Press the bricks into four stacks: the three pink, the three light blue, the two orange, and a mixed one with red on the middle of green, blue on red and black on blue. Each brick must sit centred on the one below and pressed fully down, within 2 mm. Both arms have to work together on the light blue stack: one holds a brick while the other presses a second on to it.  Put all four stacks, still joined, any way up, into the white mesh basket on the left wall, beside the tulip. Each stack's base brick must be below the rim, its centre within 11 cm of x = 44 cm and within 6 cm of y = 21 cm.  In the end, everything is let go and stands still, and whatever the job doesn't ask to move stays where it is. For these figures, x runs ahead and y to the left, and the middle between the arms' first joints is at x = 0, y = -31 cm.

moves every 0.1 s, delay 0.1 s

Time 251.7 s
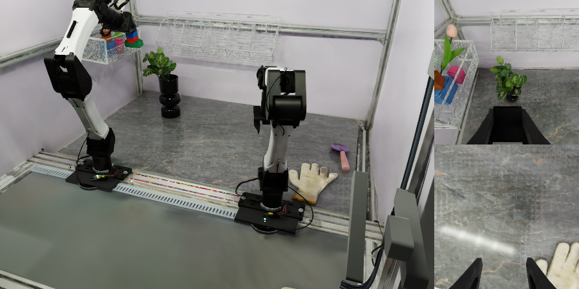C530 R546659541501594534600500498052 L419578601528544586595501468031

L464472518499491499490
L468476516499492499490
L482489508498496499490
L493498502497499500490
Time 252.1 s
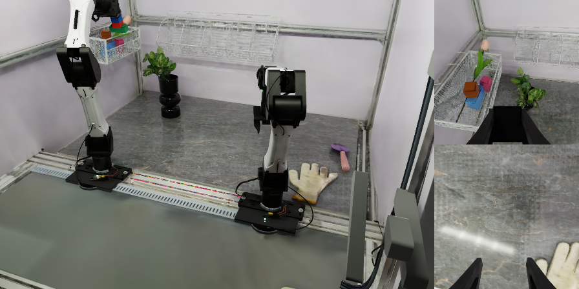C530 R546659541501594534600500498052 L405567608517541590598501481031

L502505498496502500490
L503502498
L502501500
hold
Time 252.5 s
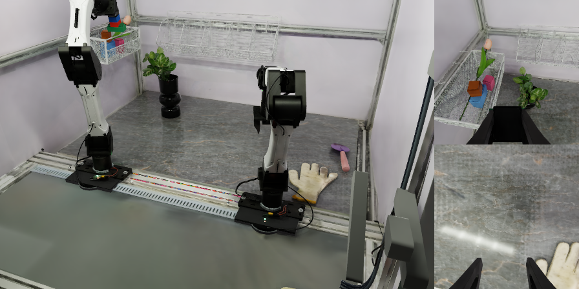C530 R546659541501594534600500498052 L405567608516543589598501482031

hold
hold
hold
hold
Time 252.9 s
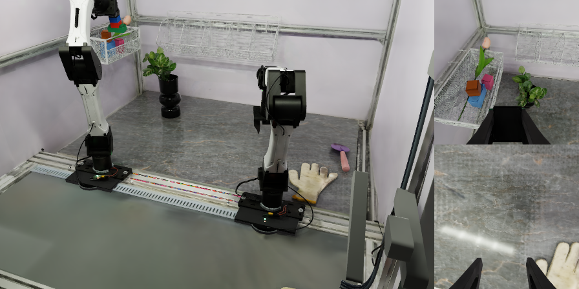C530 R546659541501594534600500498052 L405567608517544588598500481031

hold
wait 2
L489499506501498500490
L479500512502497499490
L468500518504497499490
